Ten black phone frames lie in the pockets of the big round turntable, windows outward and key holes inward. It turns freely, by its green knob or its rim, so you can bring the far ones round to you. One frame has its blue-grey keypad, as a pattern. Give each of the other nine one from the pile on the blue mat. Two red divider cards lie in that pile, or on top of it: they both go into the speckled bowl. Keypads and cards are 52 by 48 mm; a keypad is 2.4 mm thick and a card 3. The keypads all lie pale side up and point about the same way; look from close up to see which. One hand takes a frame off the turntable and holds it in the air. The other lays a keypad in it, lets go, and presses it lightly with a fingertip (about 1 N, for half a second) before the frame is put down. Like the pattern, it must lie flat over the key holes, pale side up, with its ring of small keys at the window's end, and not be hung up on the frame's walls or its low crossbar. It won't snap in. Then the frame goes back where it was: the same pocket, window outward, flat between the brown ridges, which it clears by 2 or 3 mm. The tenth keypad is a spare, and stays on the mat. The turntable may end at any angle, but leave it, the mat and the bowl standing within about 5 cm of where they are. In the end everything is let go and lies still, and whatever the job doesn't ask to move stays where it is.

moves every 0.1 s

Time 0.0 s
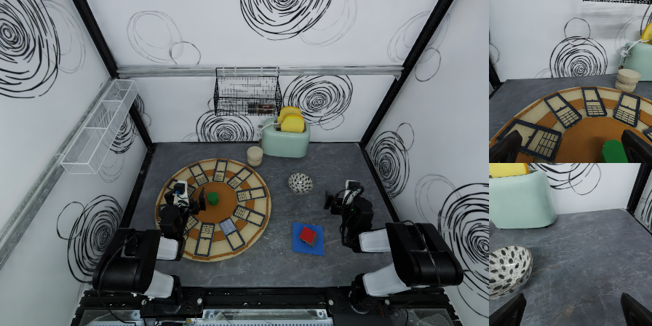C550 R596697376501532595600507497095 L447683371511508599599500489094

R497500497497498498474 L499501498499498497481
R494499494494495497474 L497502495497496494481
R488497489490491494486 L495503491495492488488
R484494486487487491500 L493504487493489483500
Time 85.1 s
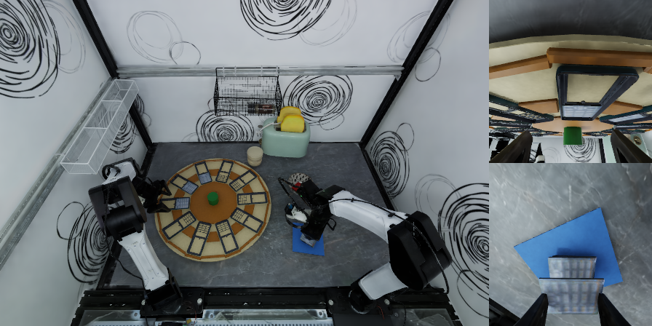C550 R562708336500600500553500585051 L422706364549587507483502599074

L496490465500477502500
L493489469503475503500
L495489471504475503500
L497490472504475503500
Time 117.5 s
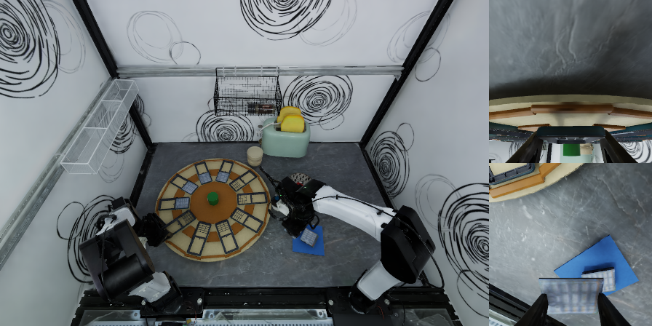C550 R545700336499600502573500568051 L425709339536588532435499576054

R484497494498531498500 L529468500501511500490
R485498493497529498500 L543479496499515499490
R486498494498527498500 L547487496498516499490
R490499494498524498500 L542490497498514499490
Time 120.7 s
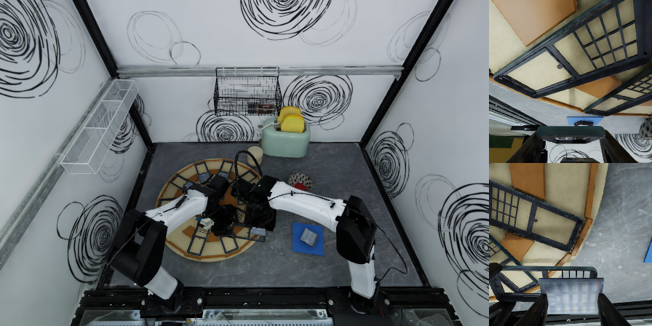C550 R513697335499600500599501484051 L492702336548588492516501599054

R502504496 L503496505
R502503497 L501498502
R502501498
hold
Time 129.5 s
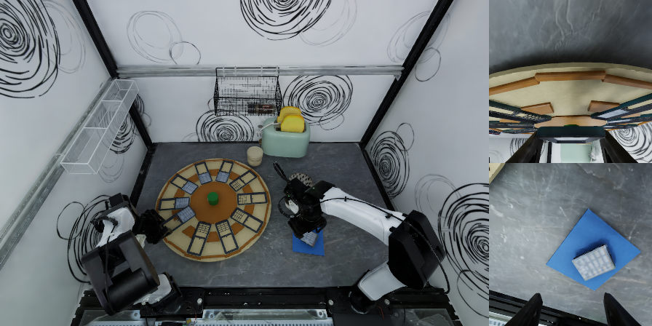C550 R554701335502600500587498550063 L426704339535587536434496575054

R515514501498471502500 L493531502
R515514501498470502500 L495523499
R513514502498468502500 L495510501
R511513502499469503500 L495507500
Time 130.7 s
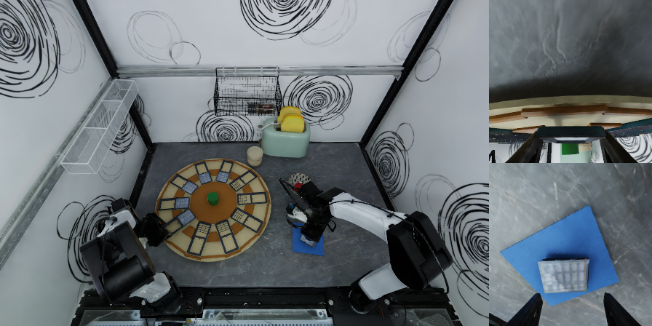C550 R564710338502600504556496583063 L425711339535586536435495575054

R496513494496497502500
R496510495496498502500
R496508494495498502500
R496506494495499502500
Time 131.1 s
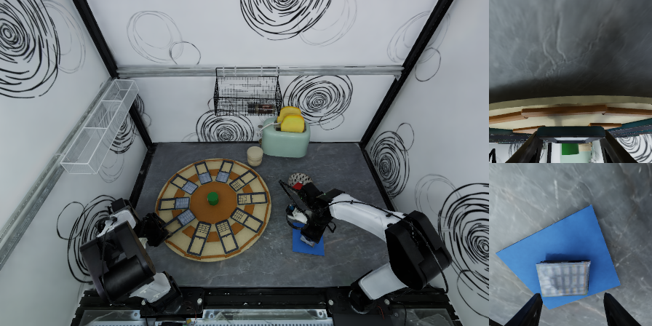C550 R564711338502600504555496584063 L425711339535586536435495575054

R496506493495499501500
R495506493495499501500
R495505494495499502500
R496503495497499502500
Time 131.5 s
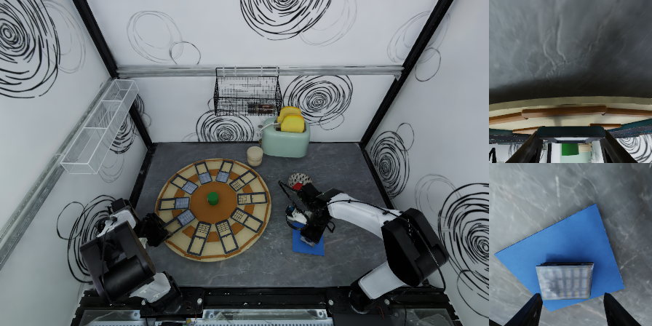C550 R564713337502600501555498584063 L425711339535587536435495575054

R496500497
R497500498
hold
hold
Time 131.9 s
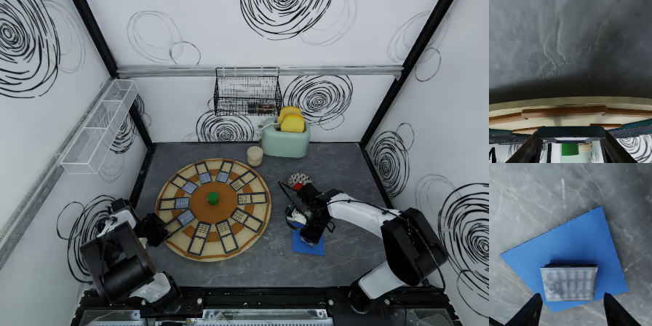C550 R563713337500600500555500584063 L424711339535587536435495575054

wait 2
R500503499 L500501500
R500506499 L501503499499500499490
R499509498 L501504499
R499509499 L500503500
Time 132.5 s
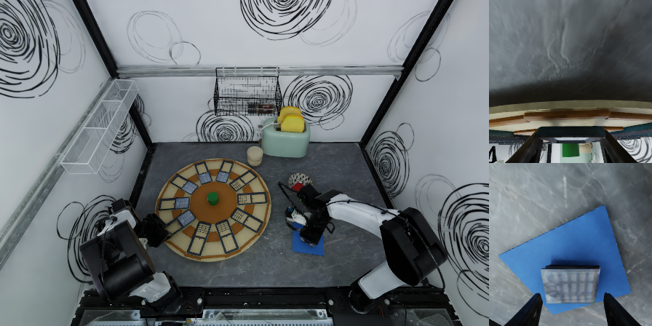C550 R563714336500600500554500584063 L425712339536587535434497575054

R499508500 L500503500499500499490
R499507501 L500503500
R499506501 L500503500499500499490
R500504500 L500503501
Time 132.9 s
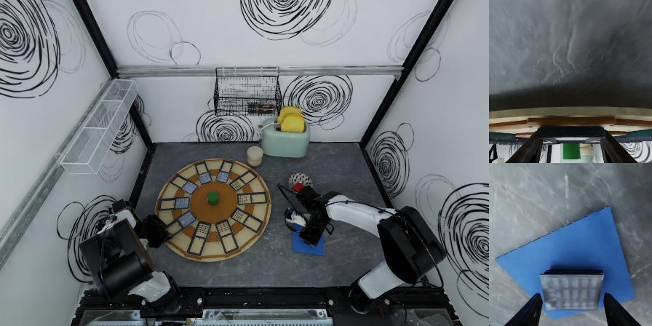C550 R563716336500600500554500584063 L425713338537587533434499575054

R500503500 L500503501499500500490
R500502500 L500502501
R500502500 L500501502
hold
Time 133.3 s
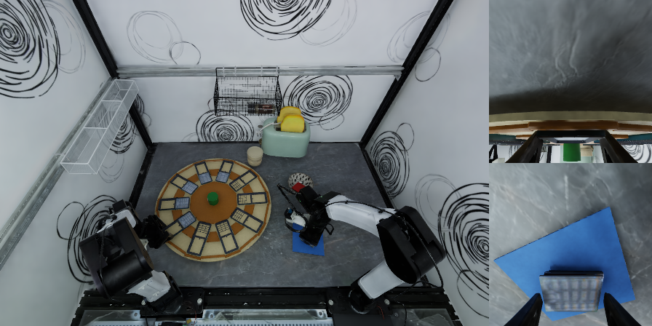C550 R563716336500600500554500584063 L425714338537587532434500575054

L500501502
hold
hold
L500502501500500500522
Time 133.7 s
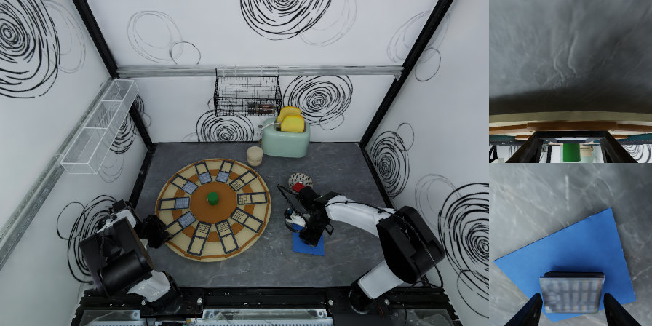C550 R563716336500600500554500584063 L425714338537587533434500575056

R500501500 L499504501499500500522
L500504501499500500516
L500503500
L500503499
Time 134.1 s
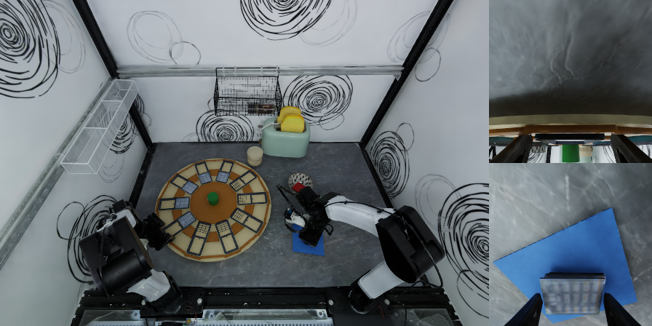C550 R563717336500600500554500584063 L425714338537587533434499575074

L500504499
L496504504499503500500
L492505510499507500500
L485505519499514501500
L482505525499519501500
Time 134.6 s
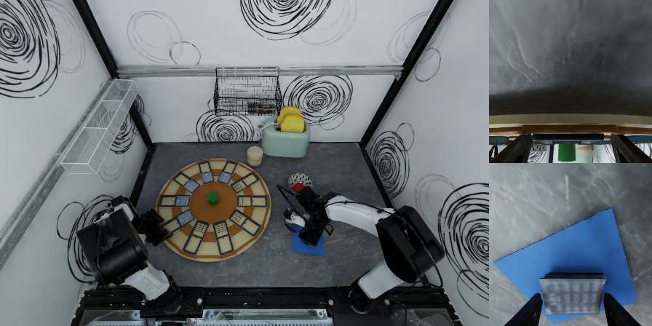C550 R563717336500600500554500584063 L422714344540586531439499579074

L481505528499523501500
L482505528499525502500
L485506528498527502500
L486506528498527503500
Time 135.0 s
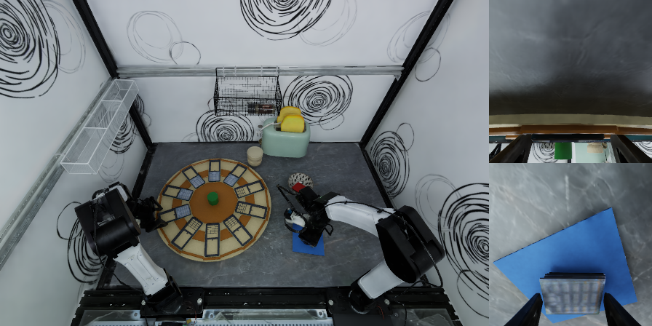C550 R563717336500600500554500584063 L416714356547585523457499590074

L488506530498527503500
L489506529498527504500
L492507523498524504500
L494507517499521503500
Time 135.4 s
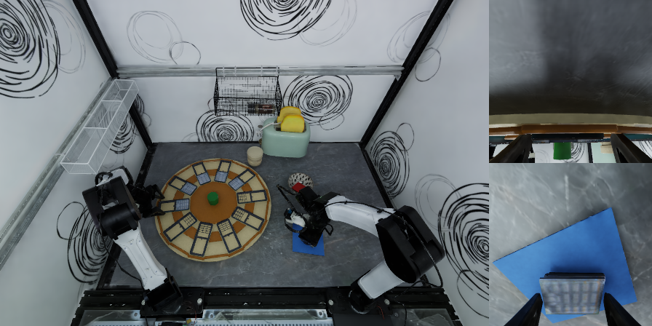C550 R563717336500600500554500584063 L413714368550586513478498598074

L496506505498515503500
L497505497497510503500
L504492494497507503500
L511480494497505503500
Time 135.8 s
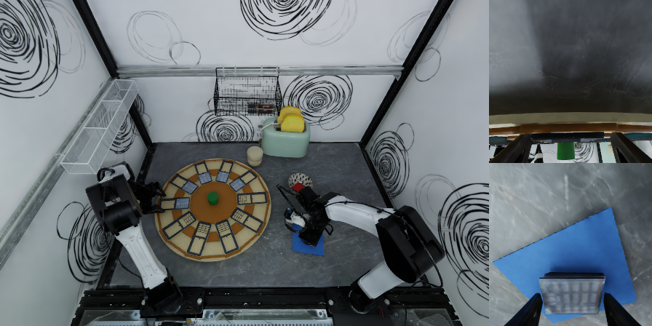C550 R563717336500600500554500584063 L413714369550586509486498599074

L513475496497504503500
L518467499499503502500
L520460501
L514464495501496501500
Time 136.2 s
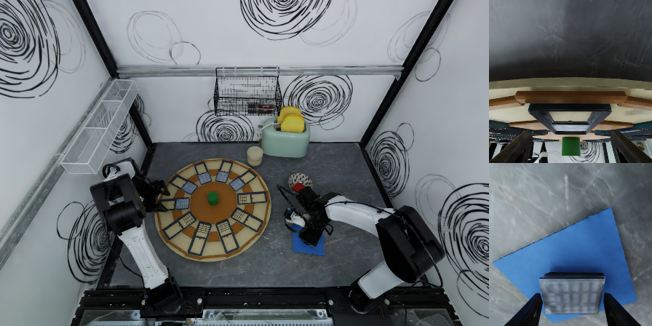C550 R563717336500600500554500584063 L418709369549587505490500599074

L508471489501492501500
L504481476500485500500
L502488469500480499500
L499490466501477500500
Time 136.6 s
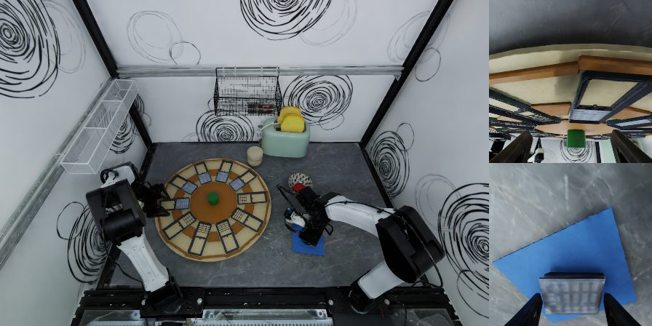C550 R563717336500600500554500584063 L421706360548588508478503597074

L496488469503475501500
L498488471504475501500
L500489472505475501500
L500490483504482500500
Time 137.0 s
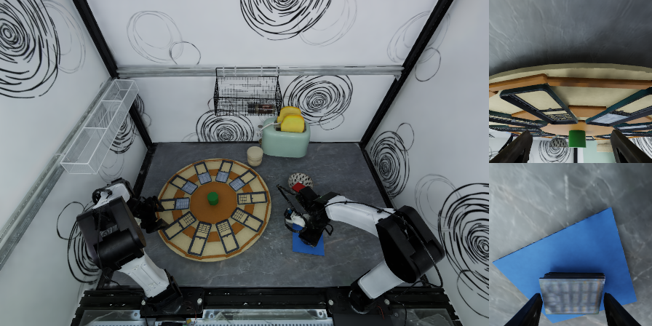C550 R563717336500600500554500584063 L422705347543588519455503589074

L501491486504484500500
L502492489504486500500
L505494484503486499500
L503491487503488499500
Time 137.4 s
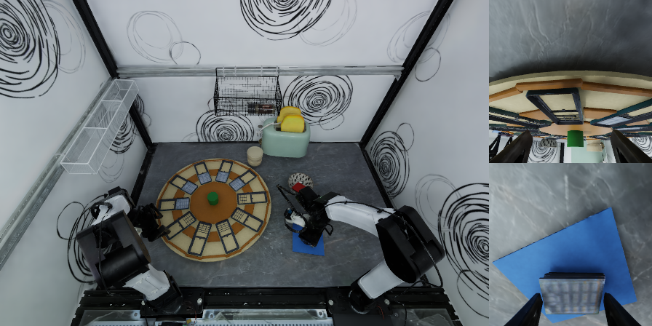C550 R563717336500600500554500584063 L423705341539588525443502582074

L502495493503490500500
L503499496503492499500
L504502498503494499500
L503501499503495500500
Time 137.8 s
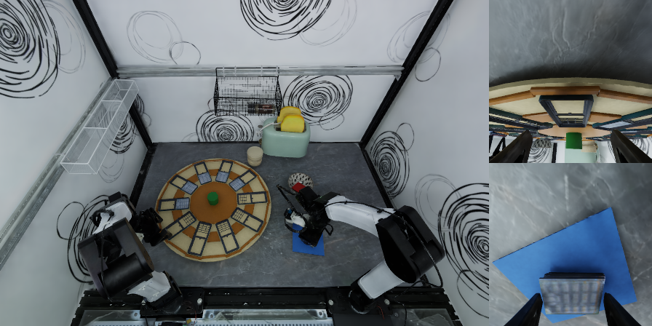C550 R563717336500600500554500584063 L424707338538588528438502578074

L502500501503495500500
L502499500503495500500
L503499500503496500500
L502498501503497500500
